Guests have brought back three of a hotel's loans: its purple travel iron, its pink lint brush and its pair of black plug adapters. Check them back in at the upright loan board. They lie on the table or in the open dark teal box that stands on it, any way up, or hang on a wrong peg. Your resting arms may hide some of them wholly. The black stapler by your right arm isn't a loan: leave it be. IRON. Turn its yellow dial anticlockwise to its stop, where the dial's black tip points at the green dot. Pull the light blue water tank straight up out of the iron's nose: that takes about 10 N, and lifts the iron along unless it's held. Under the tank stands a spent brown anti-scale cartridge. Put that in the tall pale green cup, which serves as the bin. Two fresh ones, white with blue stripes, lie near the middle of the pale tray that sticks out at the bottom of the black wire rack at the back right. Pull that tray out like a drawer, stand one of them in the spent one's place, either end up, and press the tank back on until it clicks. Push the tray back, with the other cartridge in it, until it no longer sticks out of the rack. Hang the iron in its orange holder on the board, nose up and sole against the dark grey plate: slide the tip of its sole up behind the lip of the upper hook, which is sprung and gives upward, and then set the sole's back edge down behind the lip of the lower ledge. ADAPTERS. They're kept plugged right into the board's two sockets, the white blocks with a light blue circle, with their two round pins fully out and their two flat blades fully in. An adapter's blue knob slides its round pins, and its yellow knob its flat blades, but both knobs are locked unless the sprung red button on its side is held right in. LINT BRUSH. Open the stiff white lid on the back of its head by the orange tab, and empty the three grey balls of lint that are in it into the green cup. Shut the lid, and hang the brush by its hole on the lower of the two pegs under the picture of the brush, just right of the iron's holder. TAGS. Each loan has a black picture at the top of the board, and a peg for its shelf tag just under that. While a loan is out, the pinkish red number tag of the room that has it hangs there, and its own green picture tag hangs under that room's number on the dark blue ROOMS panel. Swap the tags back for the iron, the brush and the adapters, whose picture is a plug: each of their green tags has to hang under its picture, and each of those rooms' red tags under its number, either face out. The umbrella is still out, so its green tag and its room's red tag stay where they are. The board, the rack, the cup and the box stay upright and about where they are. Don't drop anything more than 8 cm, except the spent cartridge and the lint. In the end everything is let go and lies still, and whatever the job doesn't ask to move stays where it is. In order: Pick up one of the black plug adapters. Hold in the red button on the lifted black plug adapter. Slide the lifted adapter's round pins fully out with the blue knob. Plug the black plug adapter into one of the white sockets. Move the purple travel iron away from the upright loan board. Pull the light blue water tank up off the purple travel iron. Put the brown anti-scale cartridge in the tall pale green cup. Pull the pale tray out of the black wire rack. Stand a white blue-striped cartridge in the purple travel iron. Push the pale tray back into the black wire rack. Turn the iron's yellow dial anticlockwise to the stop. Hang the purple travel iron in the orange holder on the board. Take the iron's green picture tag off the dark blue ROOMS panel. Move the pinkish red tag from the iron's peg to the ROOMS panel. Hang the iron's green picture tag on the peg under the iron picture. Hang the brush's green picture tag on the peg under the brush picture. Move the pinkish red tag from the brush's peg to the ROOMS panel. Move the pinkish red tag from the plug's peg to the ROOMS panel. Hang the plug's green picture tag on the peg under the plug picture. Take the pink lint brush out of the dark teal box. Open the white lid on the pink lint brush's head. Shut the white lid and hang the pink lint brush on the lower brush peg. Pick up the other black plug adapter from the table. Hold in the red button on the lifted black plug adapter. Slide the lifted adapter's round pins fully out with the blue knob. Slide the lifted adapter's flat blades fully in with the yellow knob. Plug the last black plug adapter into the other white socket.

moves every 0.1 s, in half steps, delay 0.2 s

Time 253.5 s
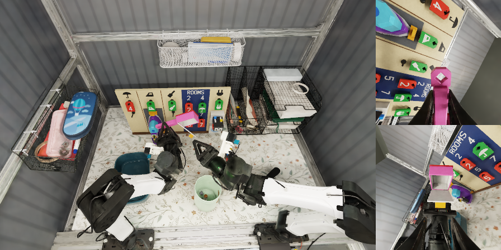C553 R507651343441501580538589527039 L476657370476482595462411474022

hold
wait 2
R498502504497498500500
R495504507494496500500
R487504522
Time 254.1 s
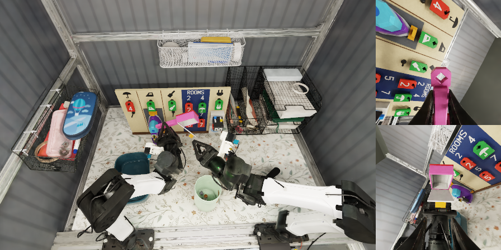C553 R506651343440501580538589527039 L476657370476482595462411474022

R478508532
R473516536
R473518533
R481514524499500496500
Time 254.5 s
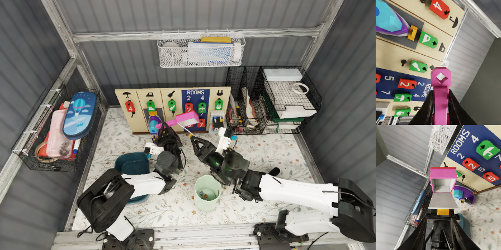C553 R504650348440502580537589526039 L476657370476482595462411474022

R486506517
R494500508500500500495
R498498504500500500495
R503498503500500500489
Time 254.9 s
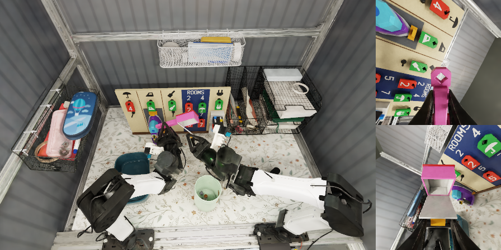C553 R501652351440504580538589525038 L476657370476482595462411474022

R501498502500502500492
hold
hold
hold
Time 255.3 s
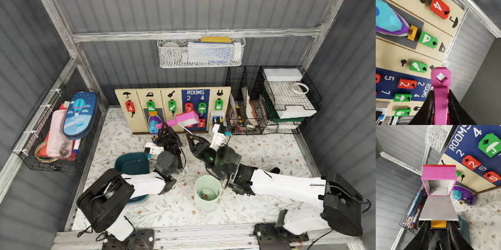C553 R501652351440504580538589525027 L476657370476482595462411474022

hold
R501502502500500500472
R501502502500500500472
R500502500500500500479
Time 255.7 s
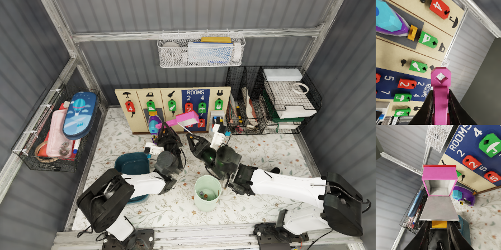C553 R501652352440504580538589525021 L476657370476482595462411474022

R500502500500500500480
R500502500500500500480
R495506497499496498490
R492512494497492497490
R490518488491476489490
R490524485483460483490
R496522483475442480490
R505520478469430476490 L506496498
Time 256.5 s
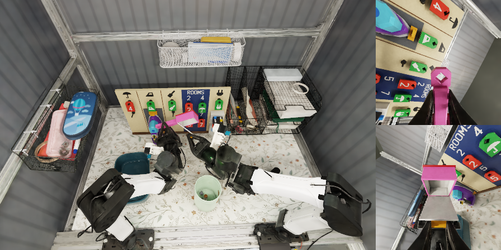C553 R501652352436506577538589525021 L475657371475483595462411474022

R509516479465424474490 L506496498
R512514480465424474490 L504496499
R512514480466424476490 L503496497
R512516480465426477490 L500498497
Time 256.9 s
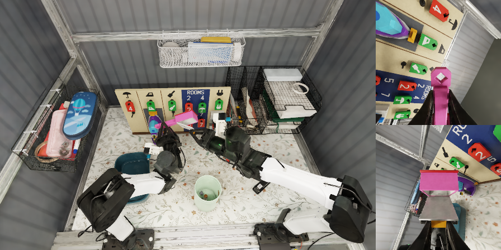C553 R504649356418520554538589525021 L475657371475482595462411474022

R510514487466430479490
R511510491466432482490
R507506499471446485490
R508502506480458488490
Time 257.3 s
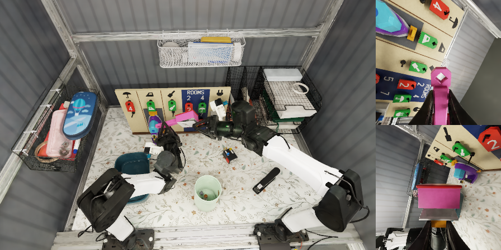C553 R506647360409533524538589525021 L476657371475482595462411474022

R507500505489476493490
R505498506495490497490
R507500502 L504498499
R508500501 L506498500
